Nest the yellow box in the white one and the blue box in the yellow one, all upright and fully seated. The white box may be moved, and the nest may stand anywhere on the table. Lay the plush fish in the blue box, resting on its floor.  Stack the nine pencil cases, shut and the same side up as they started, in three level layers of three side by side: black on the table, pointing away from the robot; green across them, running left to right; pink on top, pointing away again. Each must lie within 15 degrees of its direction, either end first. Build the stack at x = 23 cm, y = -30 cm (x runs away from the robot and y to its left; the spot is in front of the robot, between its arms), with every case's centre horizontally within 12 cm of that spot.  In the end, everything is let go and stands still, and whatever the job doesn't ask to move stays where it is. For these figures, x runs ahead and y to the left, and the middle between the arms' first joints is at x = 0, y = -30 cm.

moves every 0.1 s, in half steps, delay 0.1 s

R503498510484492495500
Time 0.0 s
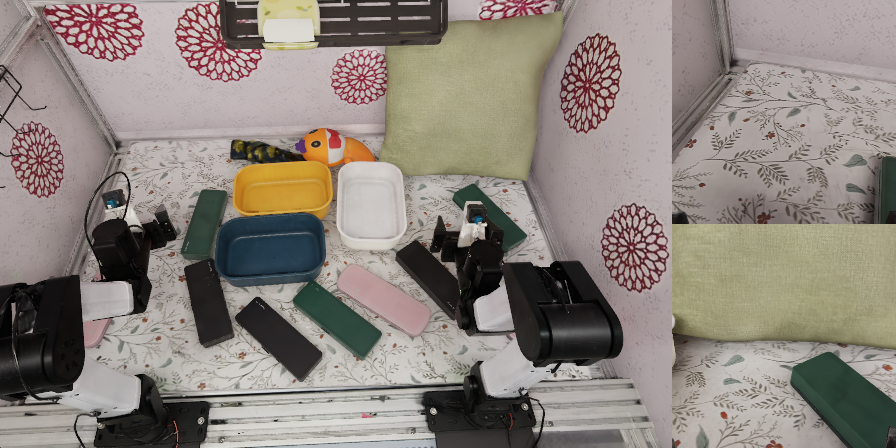C556 R572683380507517598600495494093 L394681379473528592596497529093

R506494519467486489500
R517508528443476486500
R524538530420468485500
R533590525399462485500
R533618517390456488500
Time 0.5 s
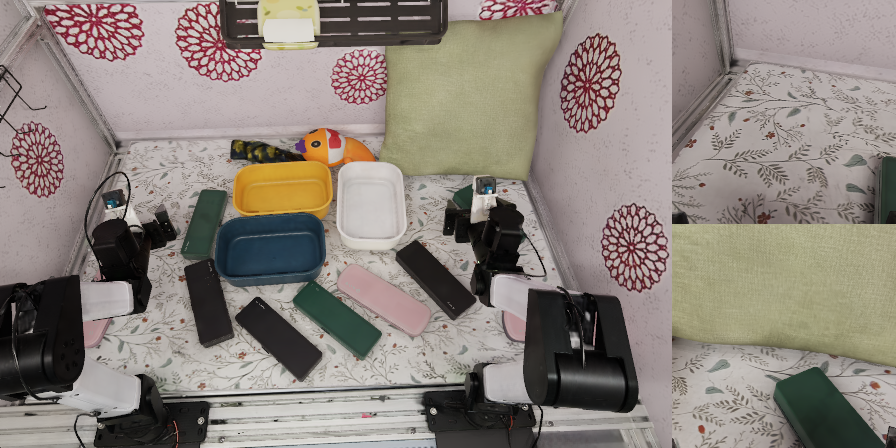C556 R579678390502539592599486504093 L394681379473528592596497529093

R531608511391452492500
R530578508396448496500
R529546506408448501500
R528532502415448503500
R520534492425454508500
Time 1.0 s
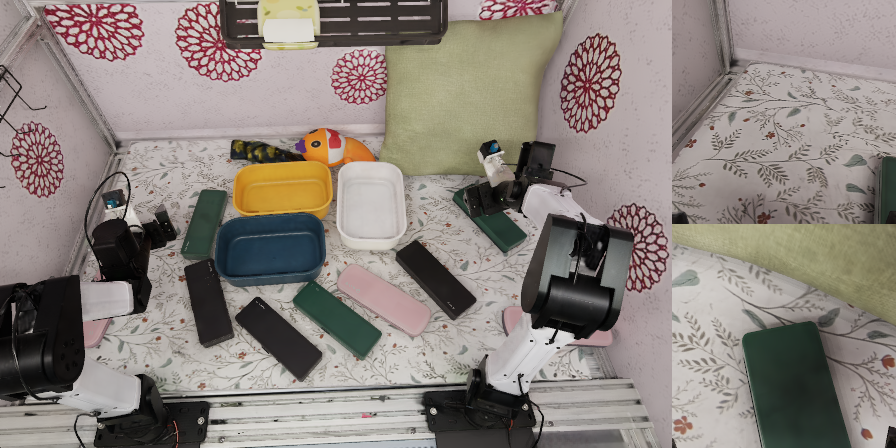C556 R592686403489581558593489534093 L394681379473528592596497529093

R512534486432460511500
R506530486450474509500
R506522492466488506500
R497516484476494505500
R497512482485496505500
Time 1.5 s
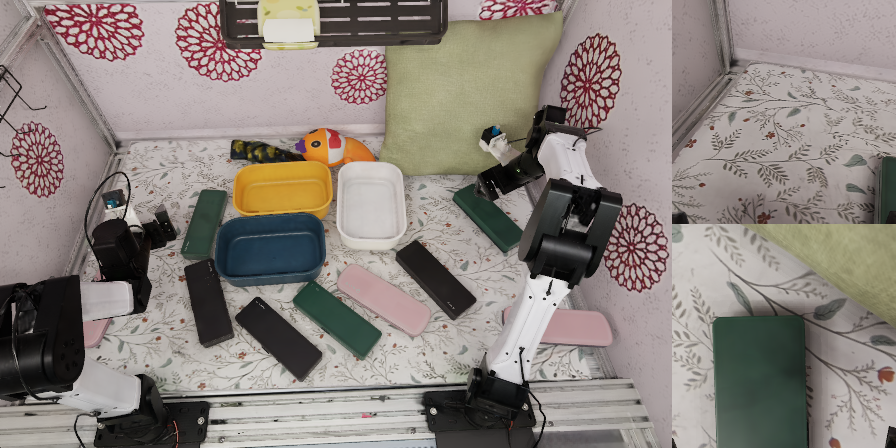C556 R596689409482592535588499548093 L394681379473528592596497529093

R497512482489498504500
R497510484490498503500
R498510486490498503500
R498510488492498502500
R500508492494500502500
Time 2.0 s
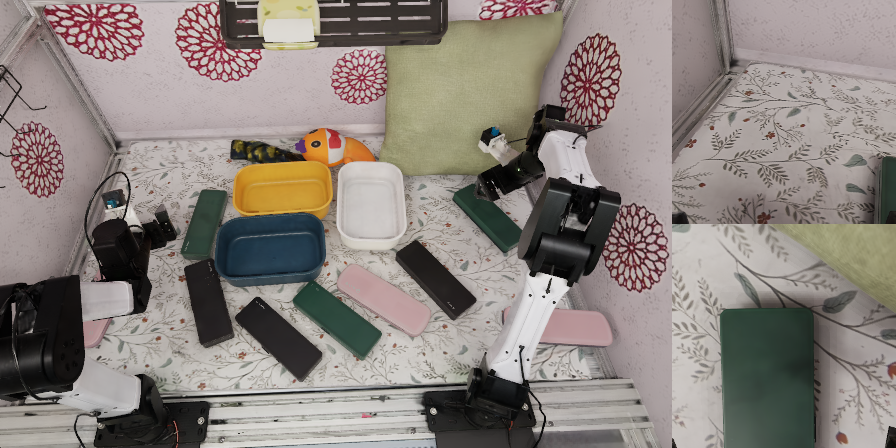C556 R596690407481593531587502549093 L394681379473528592596497529093

R501506496
hold
hold
hold
hold
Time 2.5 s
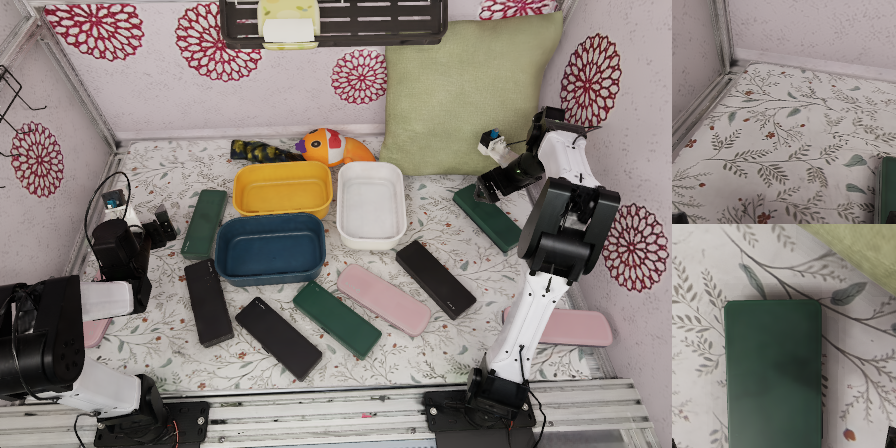C556 R596691406480593530587503549093 L394681379473528592596497529093

hold
R502536472482494491500
R506572444463490482500
R511600453466490477500
R513612469475492479500
R501596483488494487500
R491572499498498494500
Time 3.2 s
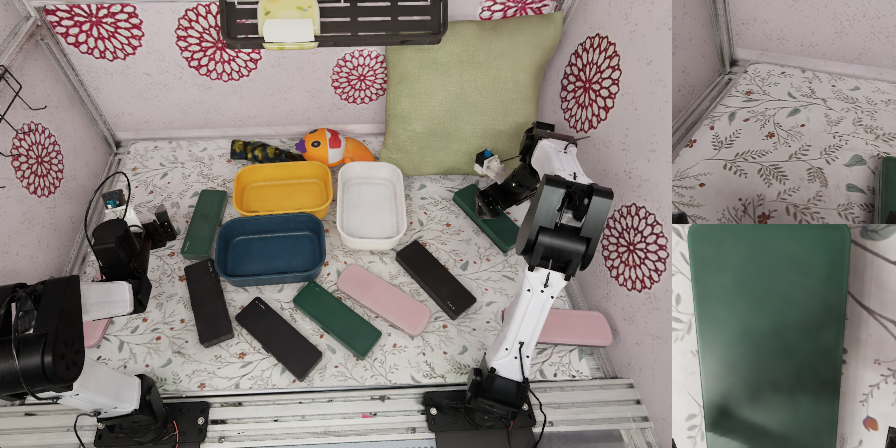C556 R599706399488598514586503550093 L394681379473528592596497529093

R491548505502500499500
R490536507
R489522504503500501460
R484514496499502503460
R486506496499502503460
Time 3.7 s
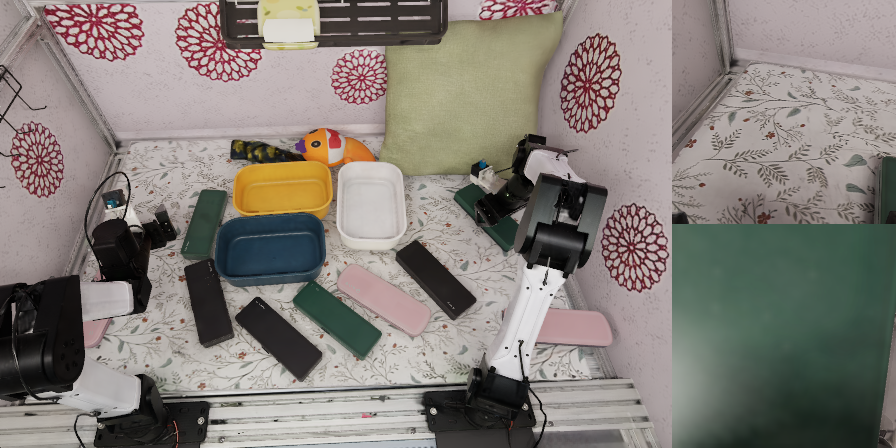C556 R599711400489598515586502550069 L394681379473528592596497529093

R485504498499502503460
R484464495499500503460
R482424491497500503460
R490400488496514501490
R497388484497528499490
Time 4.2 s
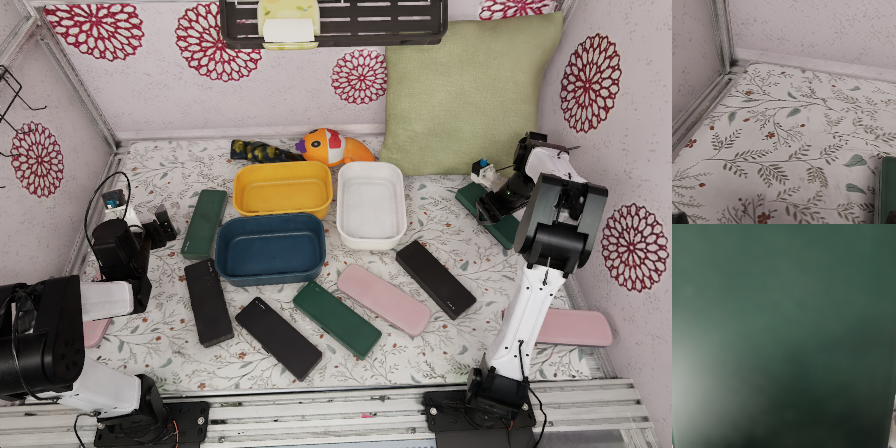C556 R599706401489598514587503549069 L394681379473528592596497529093

R501418464495556497490
R503444449493578498490
R505466436493598498490
R507480427491610499490
R509484428494616495490
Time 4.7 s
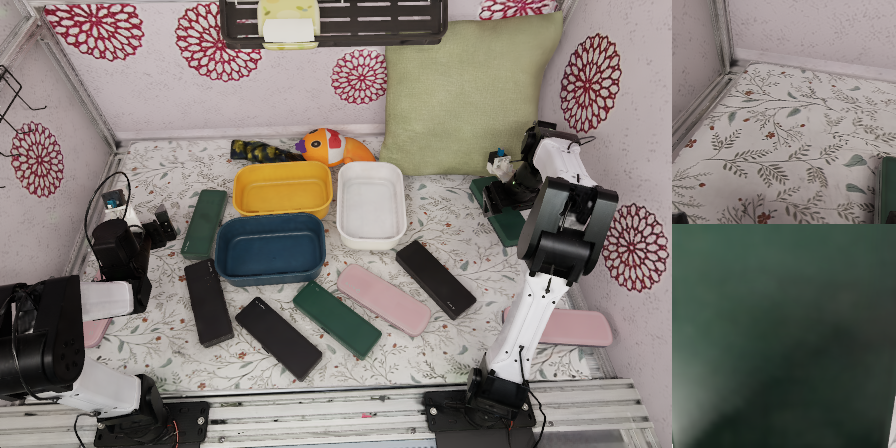C556 R600699390494599509600505508069 L394681379473528592596497529093

R512480436500616492490
R512478438503618491490
R514480437507618487490
R514482437509618487490
R515484435508618485490
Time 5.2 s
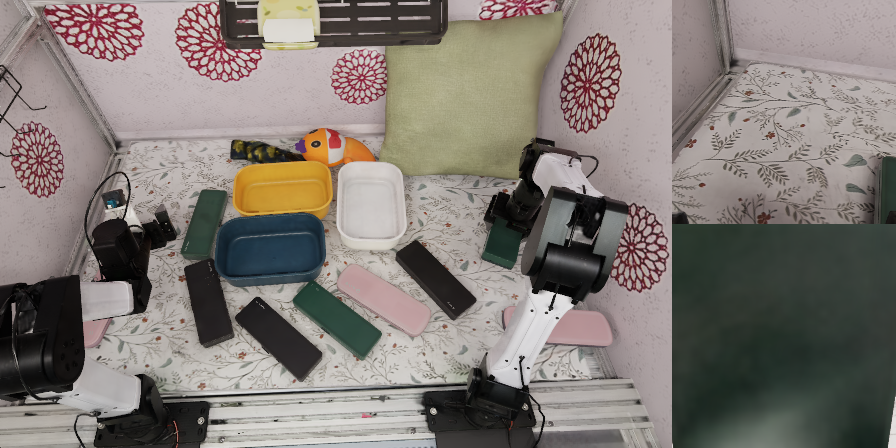C556 R600699376503600504582500443069 L394681379473528592596497529093

R518484436512618484490
R519486433513618481490
R519488433514616479490
R519488433516614478490
R518492442514600479490
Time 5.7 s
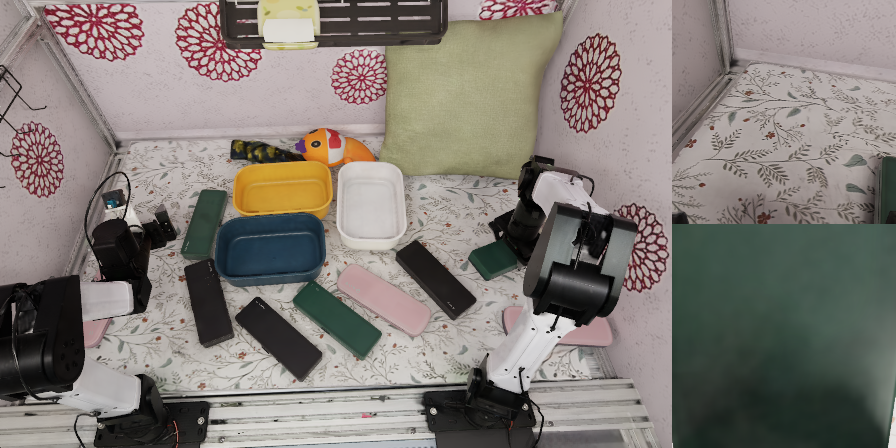C556 R601700362512599500529497404069 L394681379473528592596497529093

R518494449514586479490
R510500465510556486490
R503504476506534492490
R502500487505518494490
R505494490504510492490
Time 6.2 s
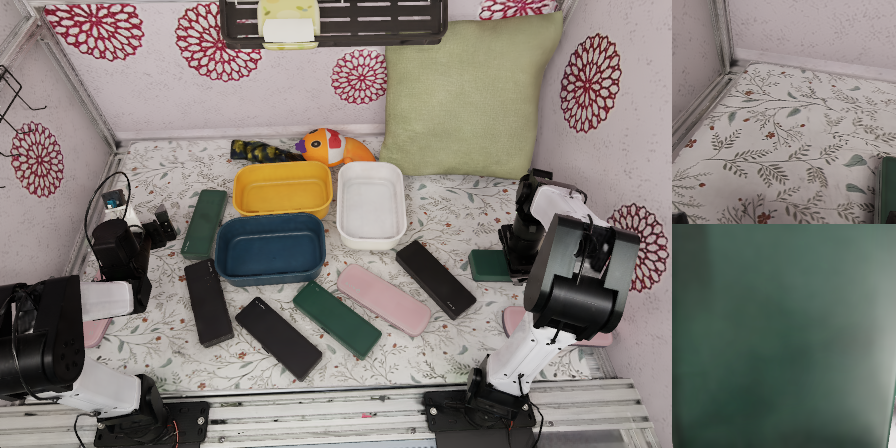C556 R601701357517599499496499400069 L394681379473528592596497529093

R505494490504506492490
R503494491502504493490
R503492491502504493490
R503492491502504493490
R505492490502502493490
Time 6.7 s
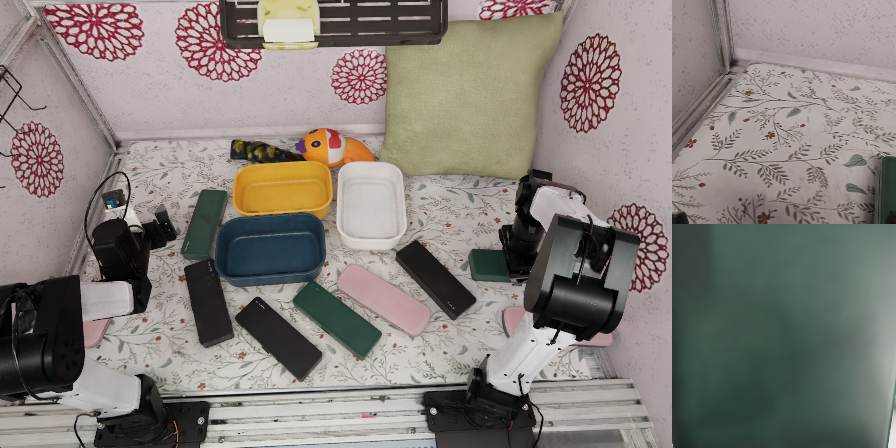C556 R601701356517599499493500400069 L394681379473528592596497529093

R505492494
R504496499
hold
hold
hold
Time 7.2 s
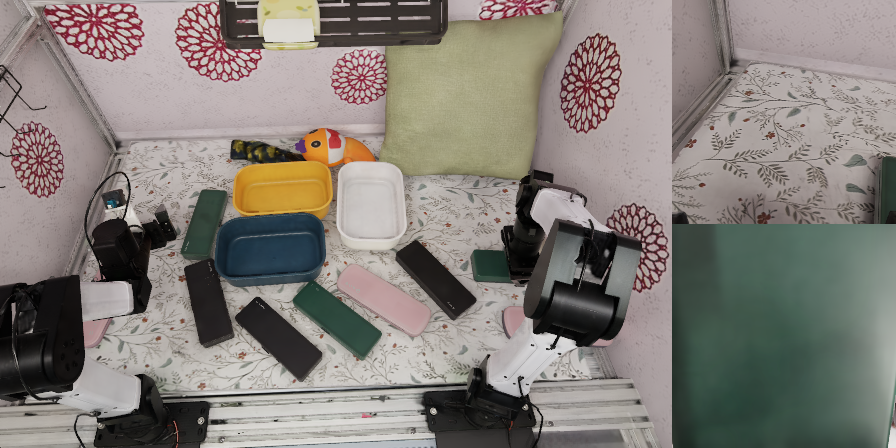C556 R602700356520598500492501400069 L394681379473528592596497529093

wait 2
R501524502
R504546505501498502490
R501558504
R502560506
R500550506
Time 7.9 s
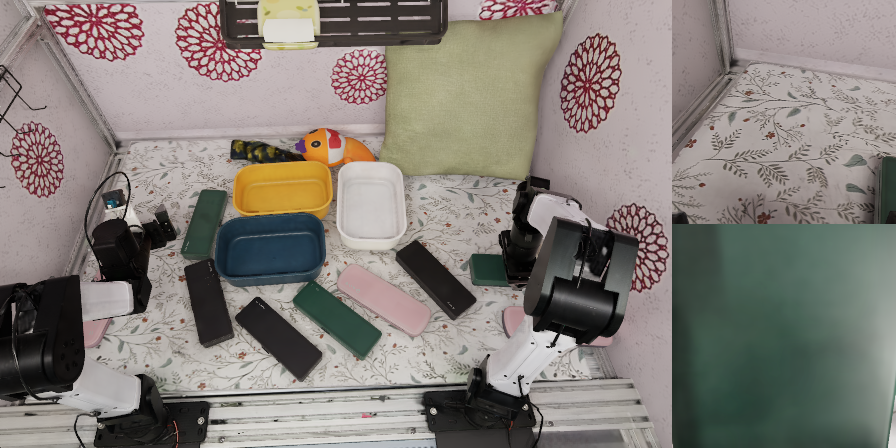C556 R602707355520598500492501400069 L394681379473528592596497529093

R500542506501500502490
R499530504499500503514
R499524503497500503509
R498514501497500503508
R498508501
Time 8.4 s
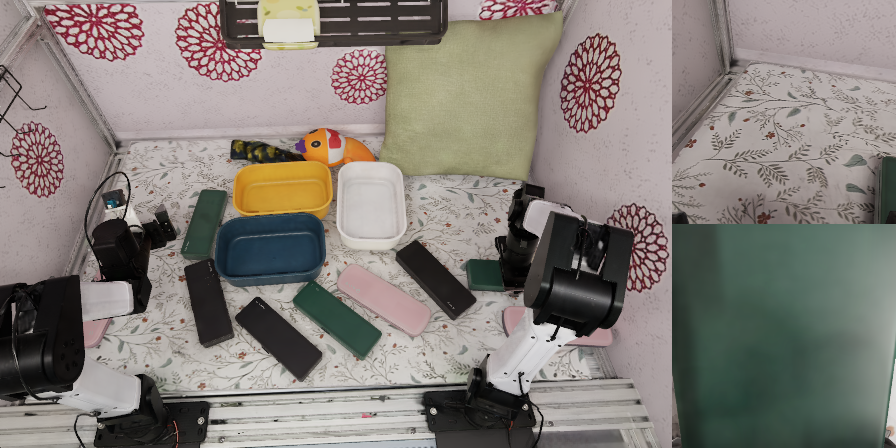C556 R602710356520598501492502400079 L394681379473528592596497529093

R497462499
R497414497495500504500
R474394510496482508500
R452392521498466513500
R412434542496436520466
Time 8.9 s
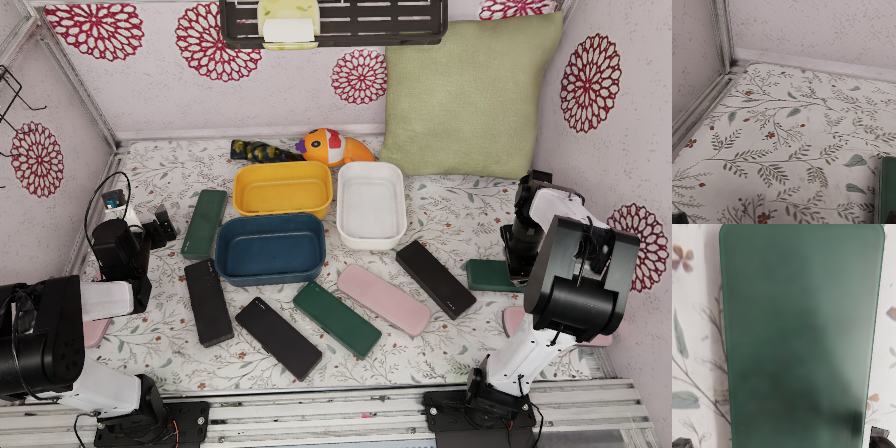C556 R602697359521598504496505400079 L394681379473528592596497529093

R382474564493410525466
R363488586499396523482
R364490601506392519500
R365482611515390514500
R365474619522390510500
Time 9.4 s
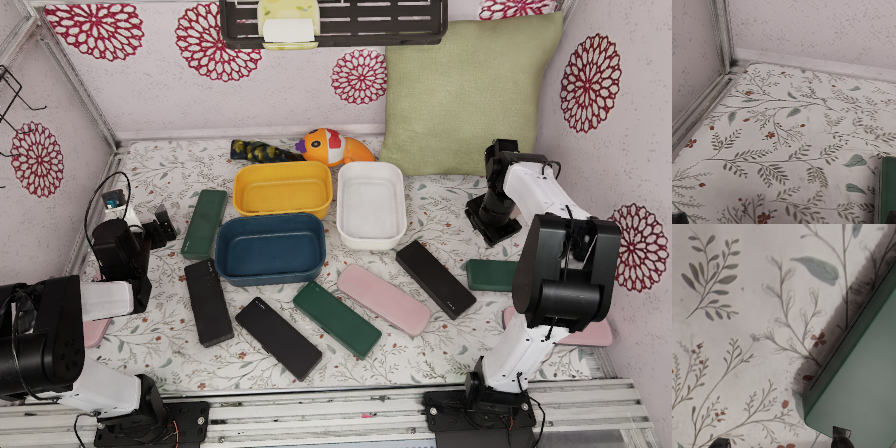C556 R579691375508599514552508415045 L394681379473528592596497529093

R365472619525390507500
R363474618524390503500
R364478609525392499500
R367478606526394496500
R383482590526408496500
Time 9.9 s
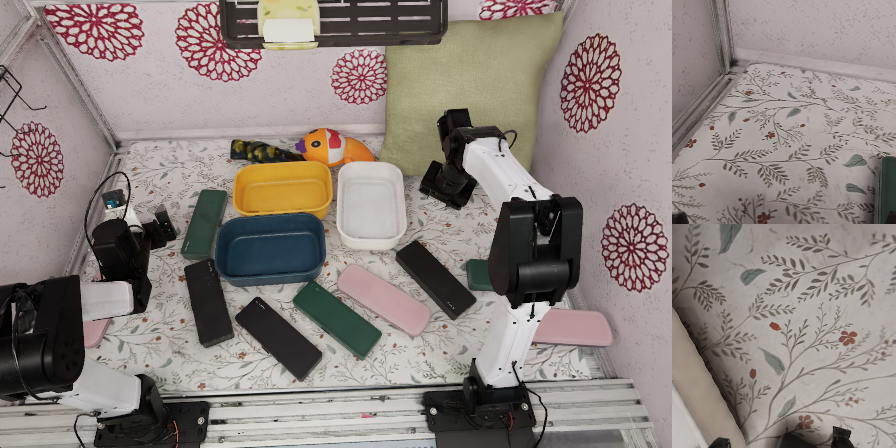C556 R555685396495596529593515465045 L394681379473528592596497529093

R397484580524420497500
R431496553514448498500
R458506532505468496500
R474510516502482499500
R483510512501488502500
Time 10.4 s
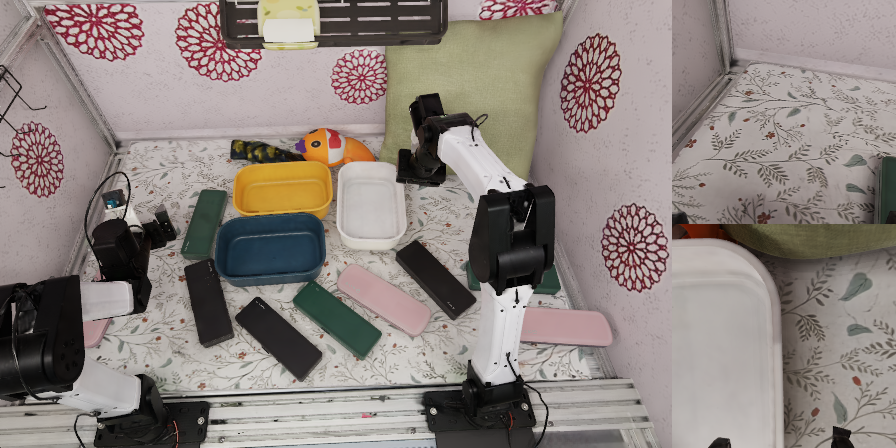C556 R545683405490593534599513495045 L394681379473528592596497529093

R482508510499490504500
R482508510499492504500
R482508510499492504500
R482508510499492504500
R483508507499494504500
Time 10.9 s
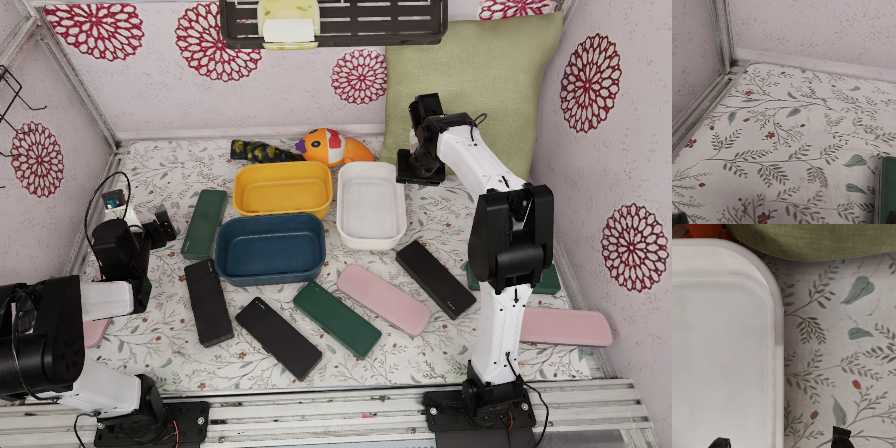C556 R545683406489593534599512497045 L394681379473528592596497529093

R485504505
R488500502
R492496502
R497496503
R501496502
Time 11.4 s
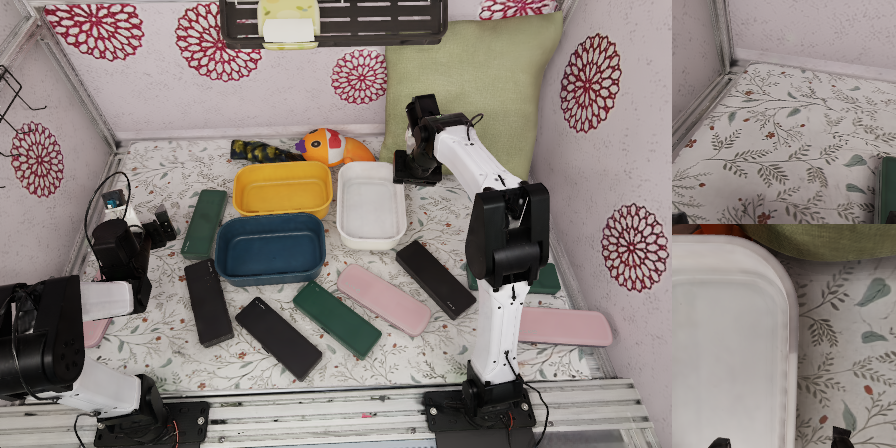C556 R543684406487593533599514499045 L394681379473528592596497529093

R501498502
hold
hold
R499514490485498500500
R495526478470496503500
R496550472457492503500
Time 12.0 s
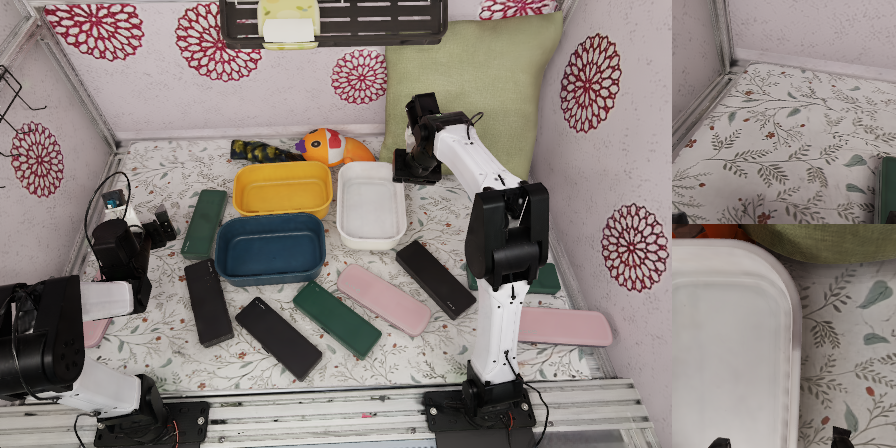C556 R542684407486594531599515500045 L394681379473528592596497529093

R500570458448492501500
R504590465460496500500
R504596480477500499500
R508574485489502497500
R508554491495504497500
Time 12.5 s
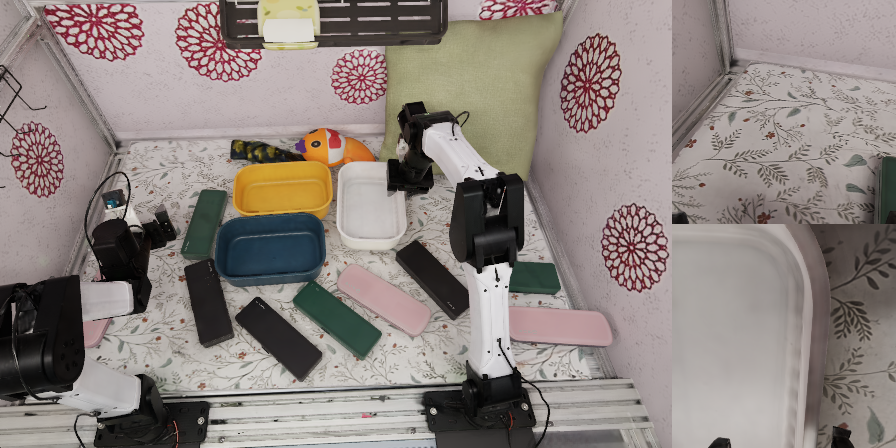C556 R540699405485598513599515500045 L394681379473528592596497529093

R509540495
R511536495497504497500
R512526492497504497460
R512516490494504495460
R514512490494506495477
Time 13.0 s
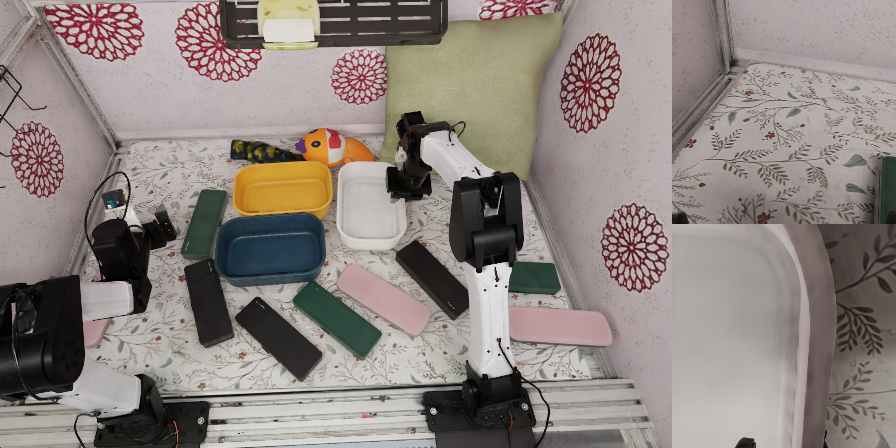C556 R540702405484598514599516500005 L394681379473528592596497529093

R514508490494504495495
R514508490494504495500
R514508490494504495500
R516468483492504496496
R516430476492504494496
R533382465491518492496
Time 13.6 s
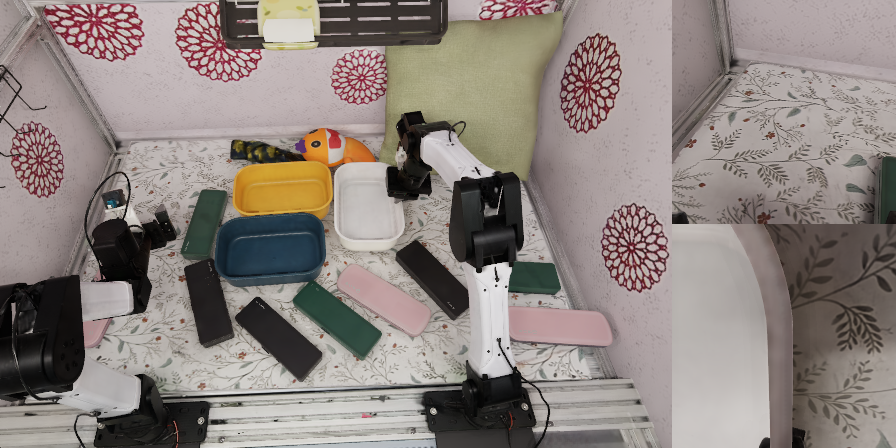C556 R541700405485598513599515499005 L394681379473528592596497529093

R546350452493532492496
R569384418494554494496
R585416390499570496496
R599452361499580496496
R600474362501582496496
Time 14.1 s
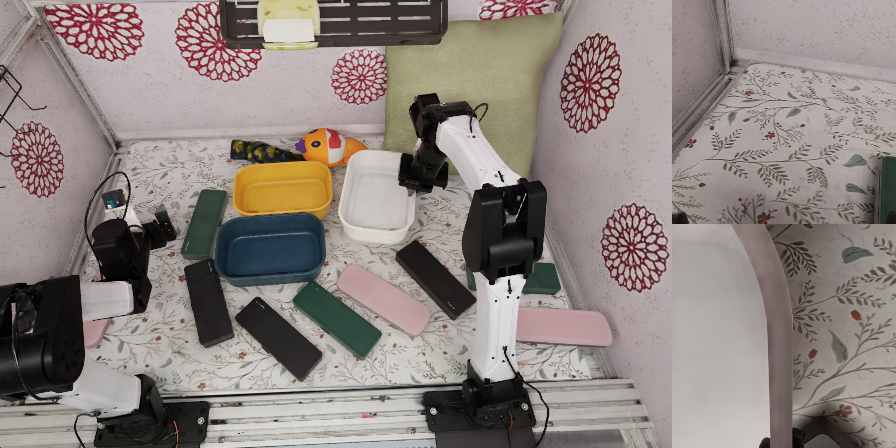C556 R550683389491599511596511473005 L394681379473528592596497529093

R593488388505582496496
R588494404505582496496
R584496432507584496496
R582496447507584496496
R579498486511582495496
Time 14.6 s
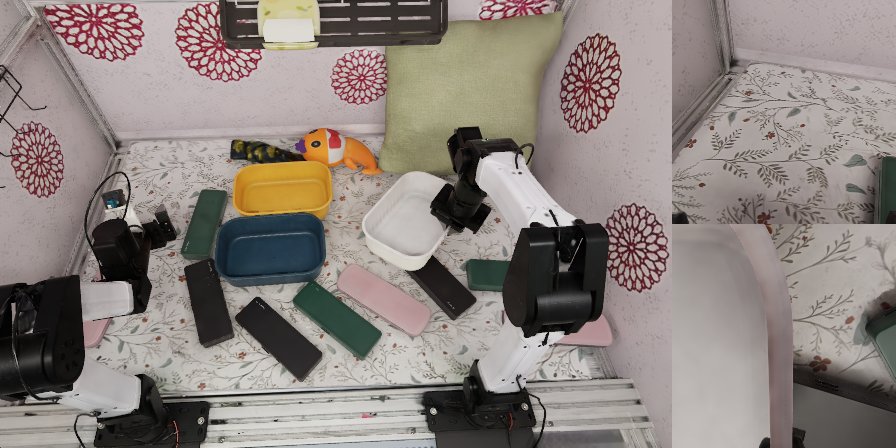C556 R565684369499599511573509432005 L394681379473528592596497529093

R579500513513582494496
R576498529508582493496
R574500529504584492496
R569500541504578492496
R567498546508574493496
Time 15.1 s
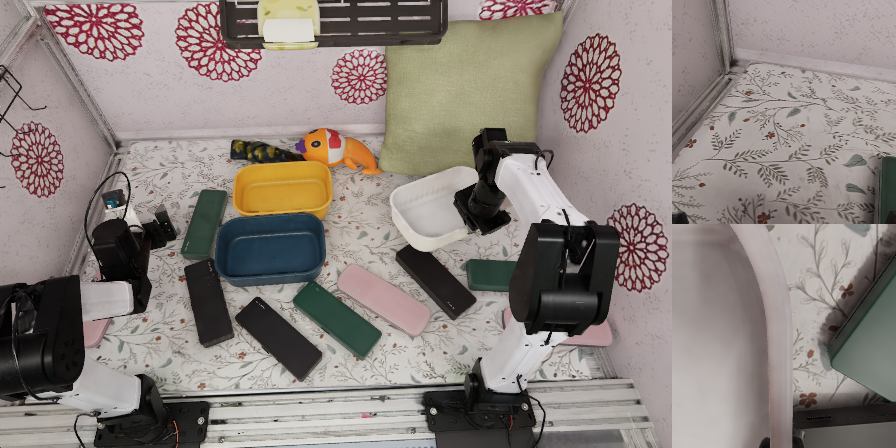C556 R577685374506599513534510407005 L394681379473528592596497529093

R558528539508560493496
R551558528508550493496
R529558512503528495496
R510548499499510498496
R507520496
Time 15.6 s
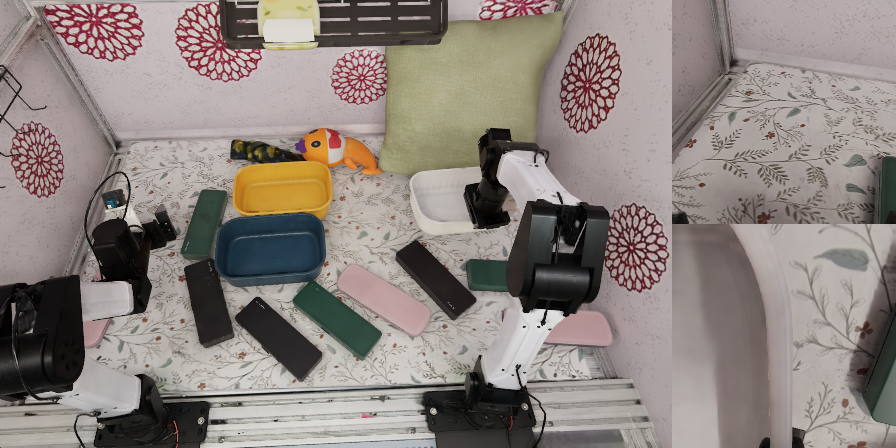C556 R582694380510599513511512401005 L394681379473528592596497529093

R507506496
R508502493
R508502491
R509502489
R509502489
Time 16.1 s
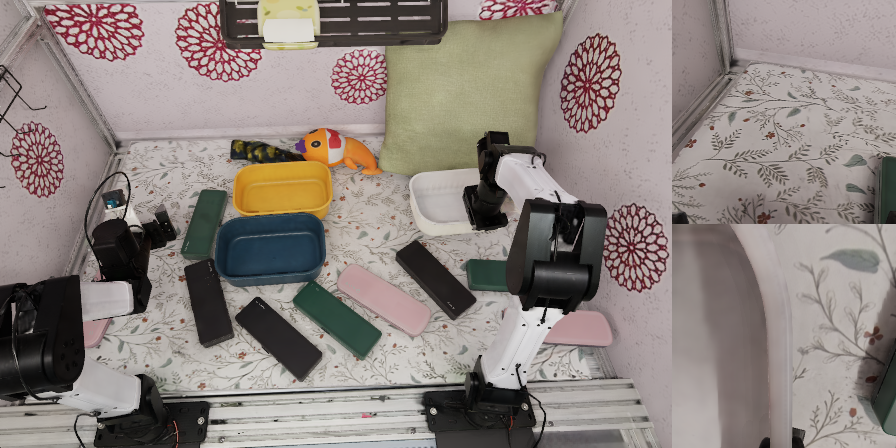C556 R582695380510598514511513402005 L394681379473528592596497529093

R507500489
R506496492
R505494496
R506492498
R506492498
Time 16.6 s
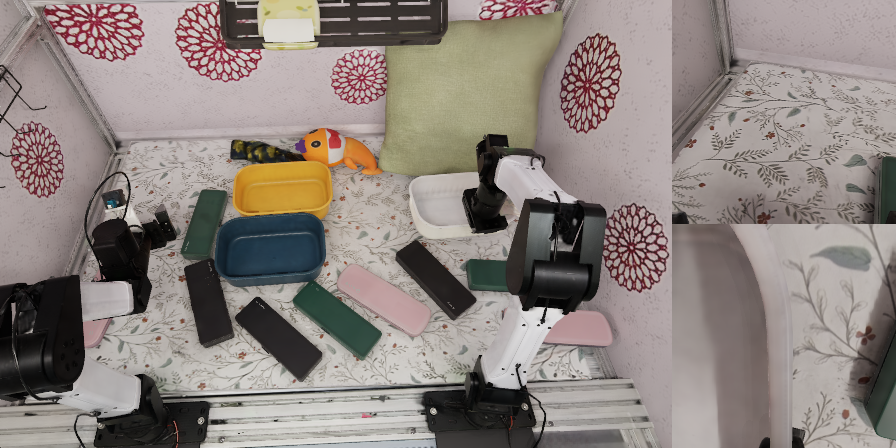C556 R582696379510599513511512401005 L394681379473528592596497529093

R506492498
R504492499
R502494499
hold
hold
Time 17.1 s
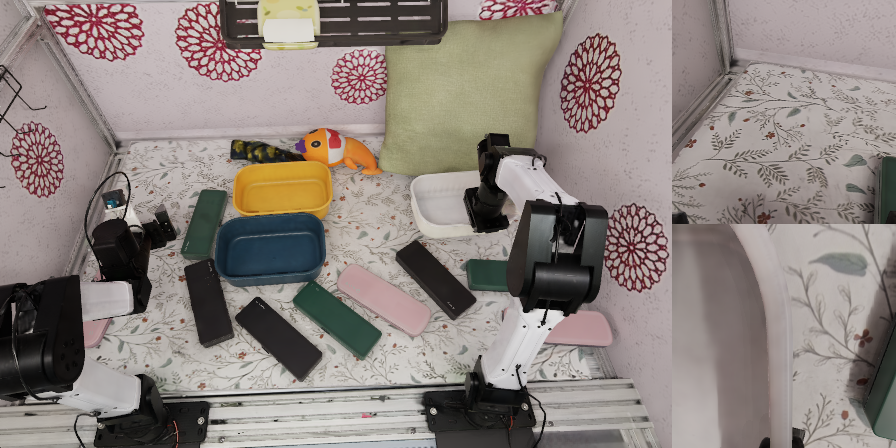C556 R583695379511598514511513401005 L394681379473528592596497529093

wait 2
R501520502
R500540506498498501496
R500548506
R501550510
R501552510
R500554508
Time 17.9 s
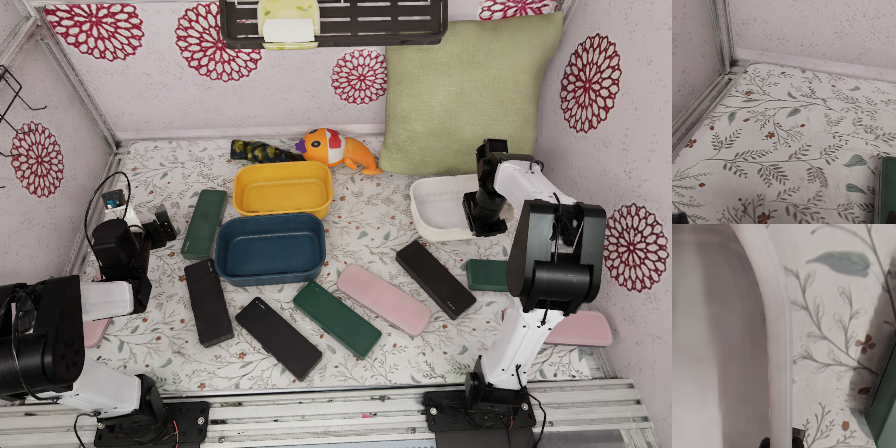C556 R583699379511598514511513401005 L394681379473528592596497529093

R500542506498500501528
R500530506498500501528
R499524504496500501520
R499522498494500502500
R498484492492498500500
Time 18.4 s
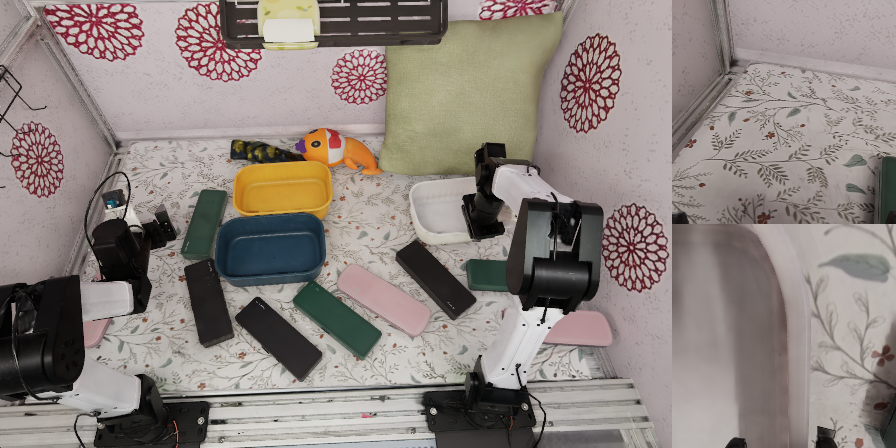C556 R583701380511598517510515402032 L394681379473528592596497529093

R499442490490498501500
R496400487488496502500
R492372480488494502500
R455396491489474505512
R419432502490454507512
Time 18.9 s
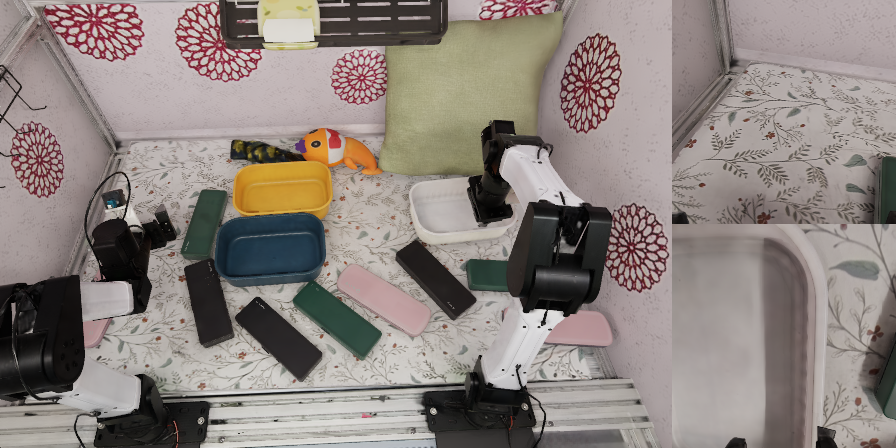C556 R583682383512598519511517402037 L394681379473528592596497529093

R369474536500428506507
R329498570510410505500
R313516579513402502500
R313524585516402497500
R319526579519402492500
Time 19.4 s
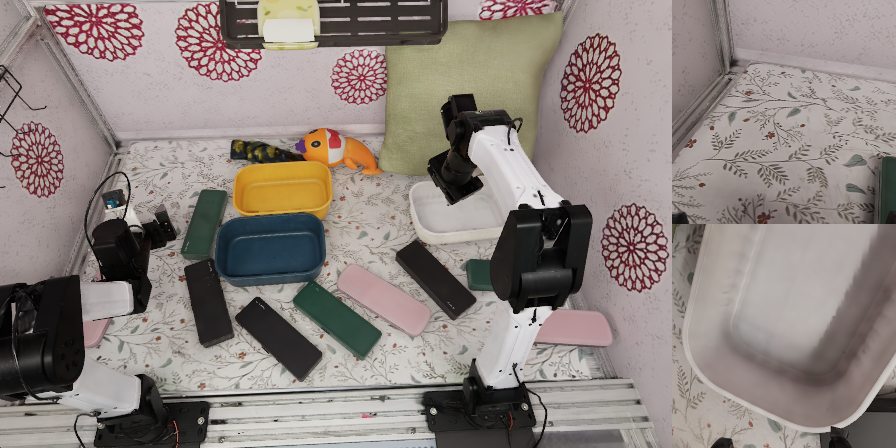C556 R555676392500596528557523421043 L394681379473528592596497529093

R321520578522404489500
R328518580526406482500
R331518584528408475500
R336522580529410472500
R336524574529414472500
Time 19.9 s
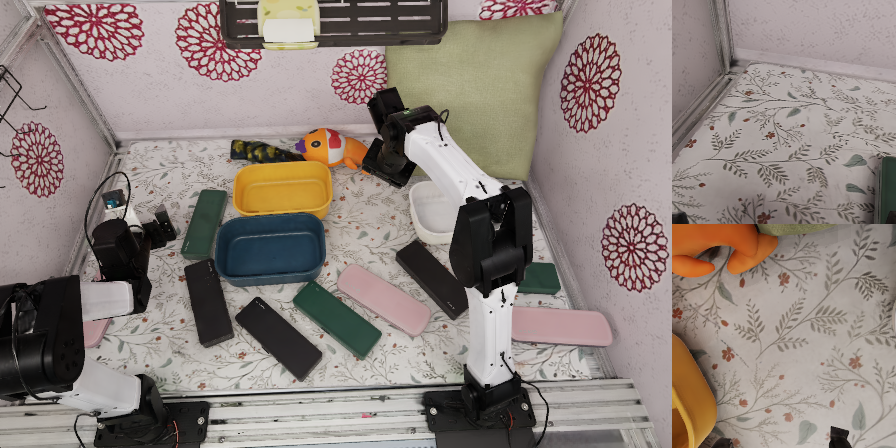C556 R521677406490591541592524469043 L394681379473528592596497529093

R363532553519424473500
R385538535513434473500
R415538524505454484500
R438538517502472493500
R461536508497484497500
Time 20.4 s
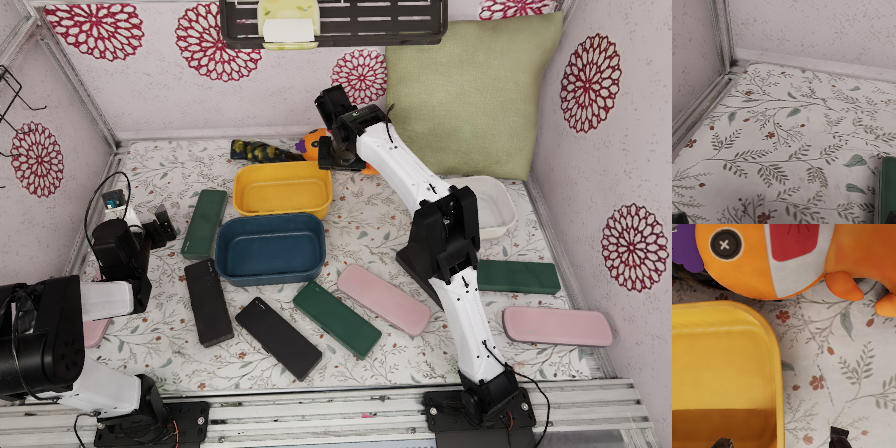C556 R500678414484587547599516505043 L394681379473528592596497529093

R473536502495488497500
R477534501495490497500
R479536498495490497500
R479536498495492497500
R479536498496492499500
